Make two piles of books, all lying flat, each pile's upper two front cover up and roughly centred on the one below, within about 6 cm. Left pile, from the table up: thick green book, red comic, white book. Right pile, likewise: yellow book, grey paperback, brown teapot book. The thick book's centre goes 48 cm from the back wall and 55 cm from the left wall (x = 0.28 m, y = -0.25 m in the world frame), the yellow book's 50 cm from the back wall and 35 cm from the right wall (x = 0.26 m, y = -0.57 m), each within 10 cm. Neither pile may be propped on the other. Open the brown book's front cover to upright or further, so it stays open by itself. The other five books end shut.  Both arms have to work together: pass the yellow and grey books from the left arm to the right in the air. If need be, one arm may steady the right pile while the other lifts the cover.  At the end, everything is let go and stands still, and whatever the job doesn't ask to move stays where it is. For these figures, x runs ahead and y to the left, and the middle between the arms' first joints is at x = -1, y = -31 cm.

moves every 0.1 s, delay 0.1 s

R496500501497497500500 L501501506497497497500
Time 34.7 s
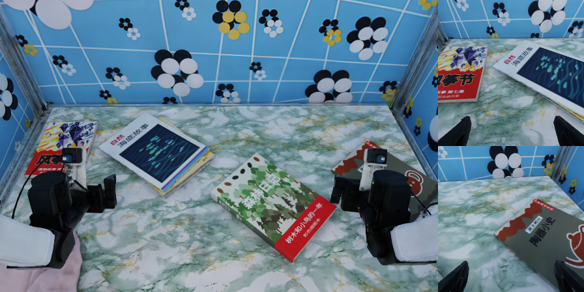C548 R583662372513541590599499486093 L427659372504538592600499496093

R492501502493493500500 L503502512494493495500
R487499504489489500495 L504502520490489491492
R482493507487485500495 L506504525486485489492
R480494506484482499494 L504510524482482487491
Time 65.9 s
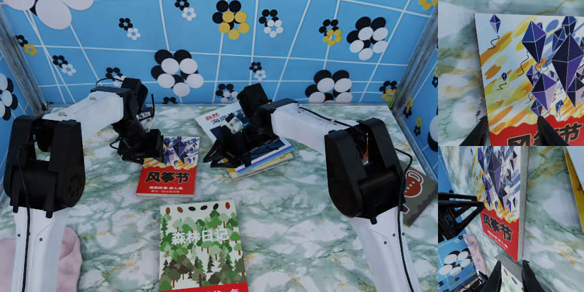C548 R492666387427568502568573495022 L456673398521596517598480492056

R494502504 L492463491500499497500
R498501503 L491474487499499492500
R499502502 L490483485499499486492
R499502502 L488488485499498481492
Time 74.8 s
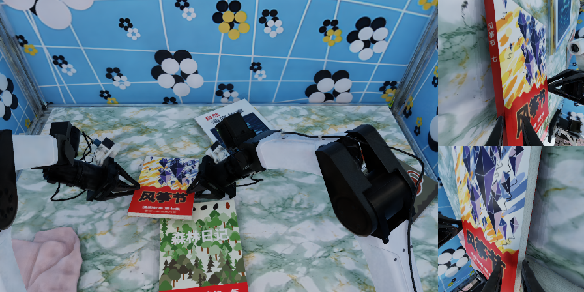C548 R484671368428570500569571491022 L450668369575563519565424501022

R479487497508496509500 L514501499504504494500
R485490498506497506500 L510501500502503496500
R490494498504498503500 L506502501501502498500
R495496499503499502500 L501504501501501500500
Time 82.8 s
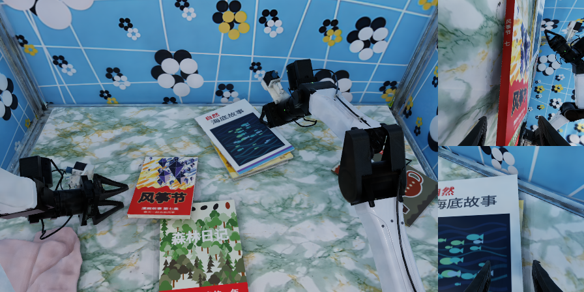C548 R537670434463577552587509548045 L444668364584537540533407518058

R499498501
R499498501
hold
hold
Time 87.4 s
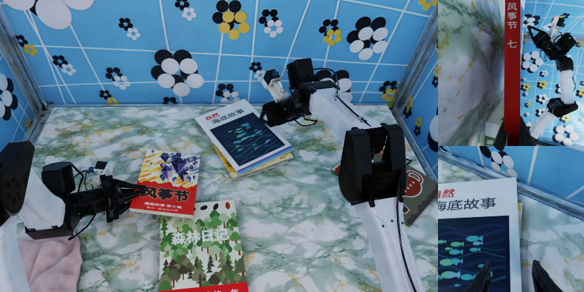C548 R537669434463576553587509548045 L456668369589519541516402510012

L500490498501498499490
L502477495502498496490
L505461488504499492490
L509444482506501489490
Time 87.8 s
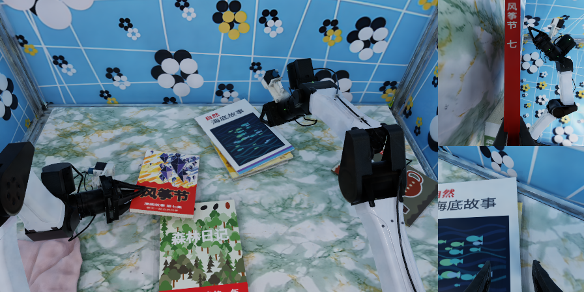C548 R537669434463576553587509548045 L455668368588519544515402513012

L517440473508506489490
L525438465511513489490
L528442463512517490490
L532452456511520492490
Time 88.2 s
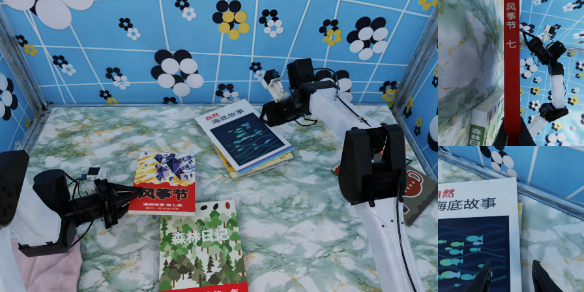C548 R537669434463576553587509548045 L456662363586516549510402515012

L533460449509523493490
L533464442508525494490
L528466450508524494490
L526469448508524494490
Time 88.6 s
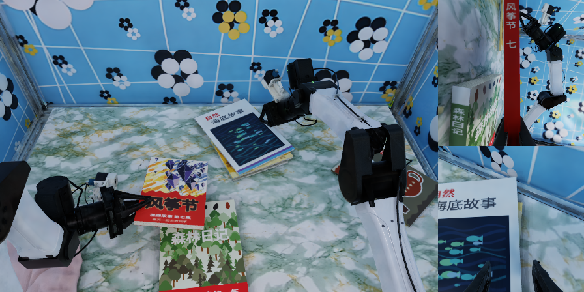C548 R537669434463576553587509548045 L464658352591514540510401512012

L525473445507524494490
L526476438506526494490
L523475446506524494490
L521478446506524495490
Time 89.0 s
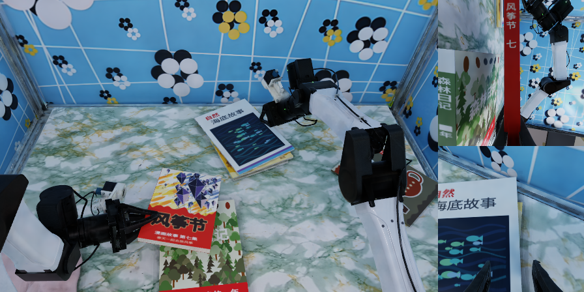C548 R537669434463576553587509548045 L468657342594514532511401511012

L519482445506524495490
L516491451504522498490
L513498460502520499490
L510501470501517500490
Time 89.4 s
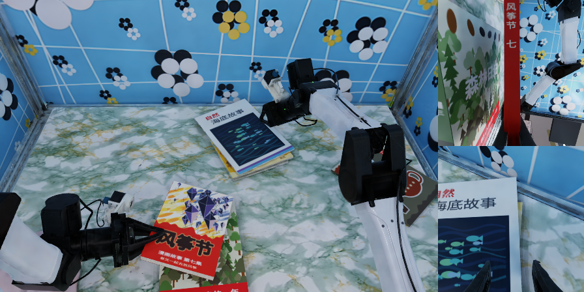C548 R537669434463576553587509548045 L472660332596519523517402507012

L509502477501514501490
L508494483502513498490
L508493481497510496490
L510493481493509499527
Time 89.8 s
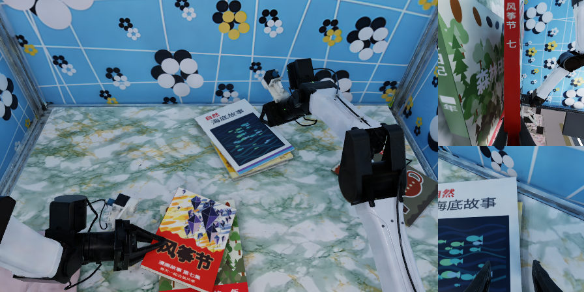C548 R537669434463576553587509548045 L472662331595523518524403498012

L513494481490507503527
L515497482489507508536
L514496487492506511516
L510496489493505509513
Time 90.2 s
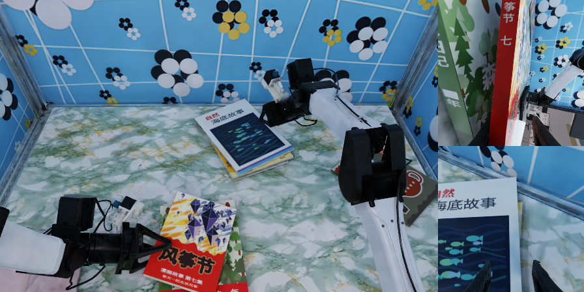C548 R537669434463576553587509548045 L474665329592536514537407502053

L507495489493504506506
L508492489493503503500
L510493489493502503500
L506493489493501501500
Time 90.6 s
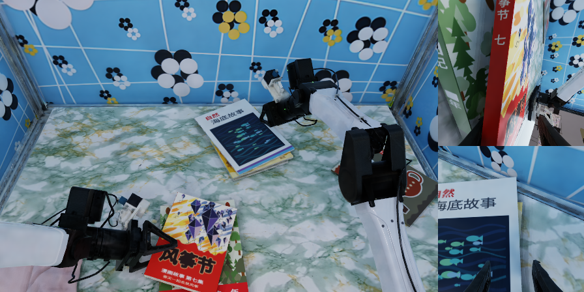C548 R537669434463576553587509548045 L475666329588546513546411501058

L502492489493501498500
L499492488492501496500
L497492487492501496500
L497492487492501495500
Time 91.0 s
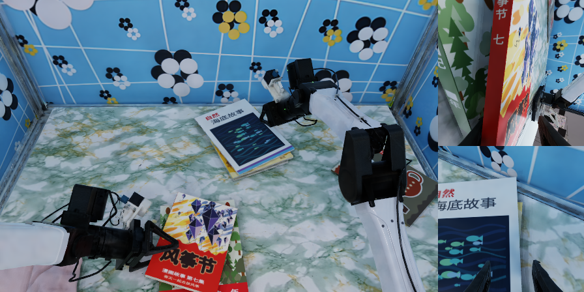C548 R537669434463576553587509548045 L475666329587548512549413499058

L499492488492501495500
L502492488492501494500
L503492488491501495500
L503492489491501494500
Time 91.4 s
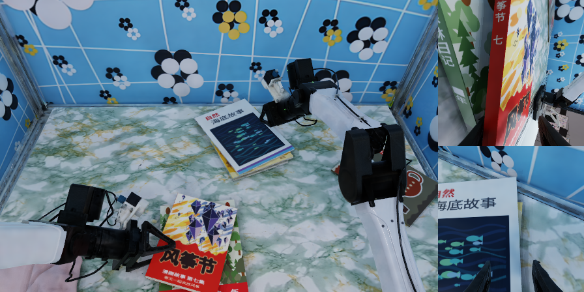C548 R537669434463576553587509548045 L474666329586549512549413499058

L503492489491500494500
L504492489492501494500
L505492490493501495500
L505492492496501495500
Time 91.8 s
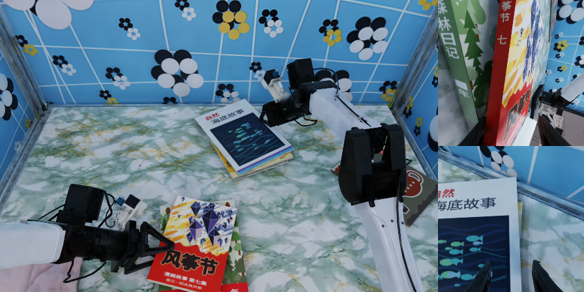C548 R537669434463576553587509548045 L473666327587549510549413506058

L505492495498502495500
L504493498501502495500
L503493501503502496500
L503495502503502498500
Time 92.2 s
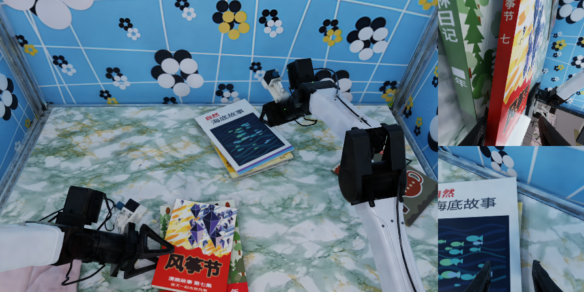C548 R537669434463576553587509548045 L474665325588547508546412509058

L502496503504501499500
L501497504504501499500
L501497504504500499500
L501498504503500500500
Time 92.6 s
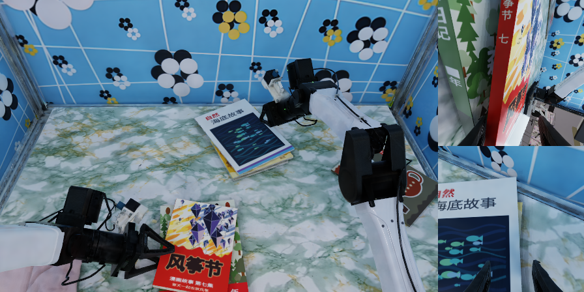C548 R537669434463576553587509548045 L474664325589545508545411508058

L500499503
hold
hold
L494500501
L488501500
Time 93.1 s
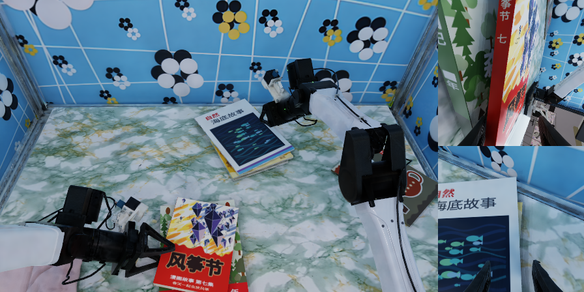C548 R537669434463576553587509548045 L474664326589545508545411506058

L482499499
L478497497
L479487495
L480480491497502501500
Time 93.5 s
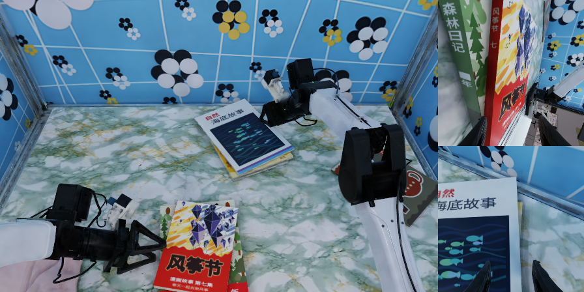C548 R537669434463576553587509548045 L469663327589544511544410504058

L490483503496500501500
L499489516494499500500
L506497527493496500500
L507500535492494500500
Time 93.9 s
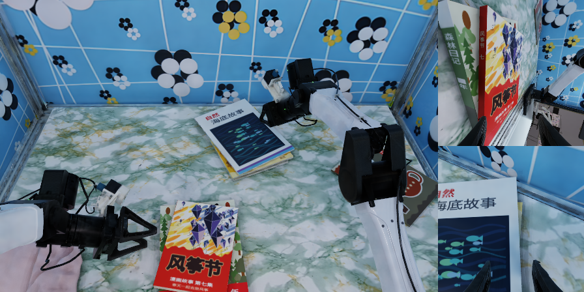C548 R537669434463576553587509548045 L466655333589543514543410502058

L509500540493493500500
L506501532494494501500
R499504501500499500500 L505502534495493501500
R498509501 L506503537495492501500
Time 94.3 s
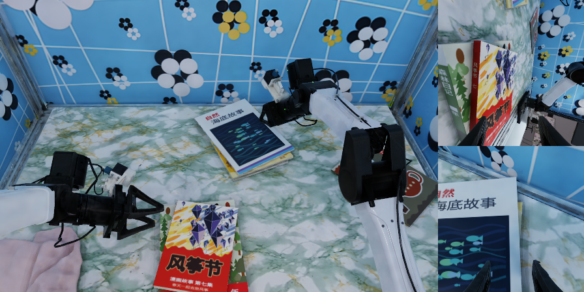C548 R537669434463576553587509548045 L469653344590540516540409504058

R497513502500498500500 L507504544495491502500
R497511502 L505505536495492503500
R497509502 L504508538496491503500
R497505503 L504511541496491503500
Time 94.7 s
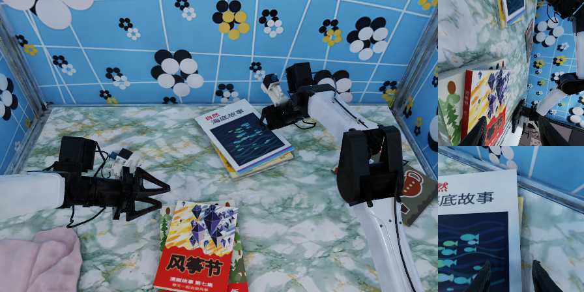C548 R537674434463578551587509548045 L471651354590538520538408506058

R497503503503498500500 L506514548496490503500
R498504502 L504513538496491503500
R498506501 L504514539497491503500
R499508500 L505516542497490503500
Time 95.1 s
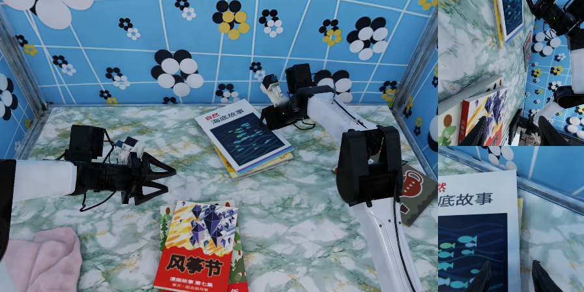C548 R537674435463577552587508549045 L473652365590538524536407509058

R499508500 L506520550497489503500
R499509499 L504519539497490503500
R499511498 L503518539497490503500
R500511498499499500500 L504518542497490503500
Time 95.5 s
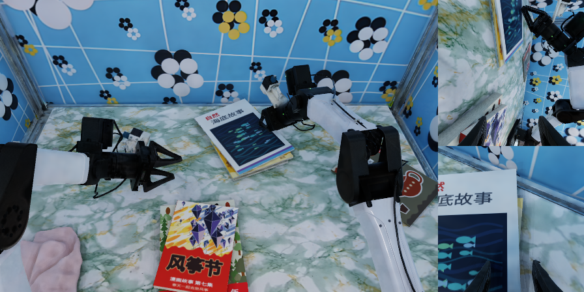C548 R537675435463577552587508549045 L476654376588537528535407511058

R500510498 L506519551497489502500
R499509498 L504520540497490503500
R499510497 L504521539496490503500
R499511497498499500500 L503521538497490503500
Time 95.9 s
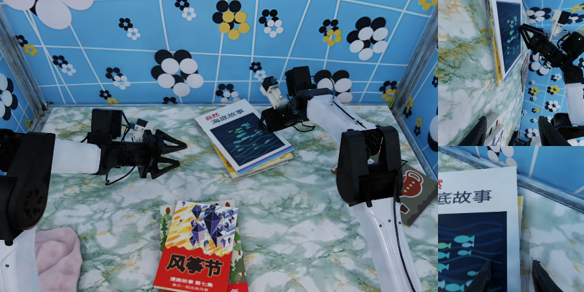C548 R536675435463576553587508549045 L478656388587536533534407513058

R500512496 L504520542497490502500
R501512495497500499500 L503522537497490502500
R500512495497499499500 L501521527496491503500
R500513495497499499500 L501519523496492503500
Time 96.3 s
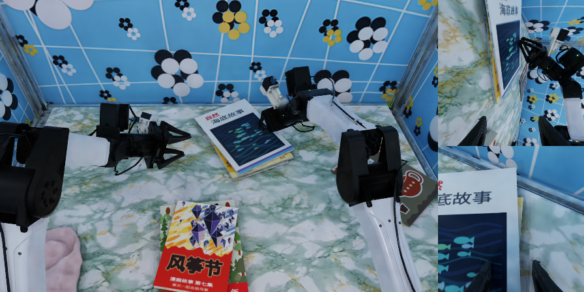C548 R536675435463576553587508549045 L480658398586535537532406514058

R501512495497500499500 L500519521497492503500
R501512495497500499500 L500519521497492503500
R501512495497500499500 L499521519496493503500
R501512495497500499500 L499521518496493503500
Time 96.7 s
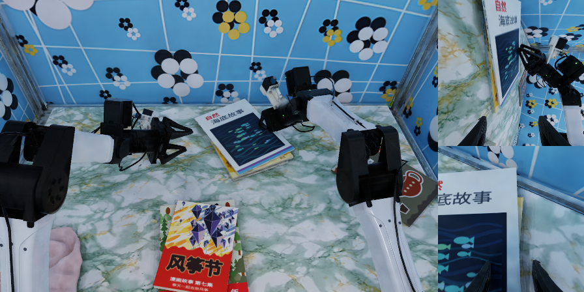C548 R536675435463576553587508549045 L480658401585535539532406514058

R501512495497500499500 L500520517497493503500
R501512495 L499520516496493503500
R501511495 L500521516496493503500
R501511495 L499520514497494503500
